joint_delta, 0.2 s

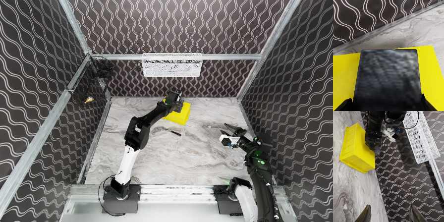R joints -17 37 27 -3 -50 -75, 268 -251 262, 82 55 -15, 35 -28 89, 44. L joints -31 134 112 -20 -6 0, 555 -6 129, 69 -29 -66, -44 -90 -6, 75. Camera -125 58 902, 62 1 -78, 1 -100 0

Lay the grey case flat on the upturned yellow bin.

R500500500500500500501 L500517458547500500489
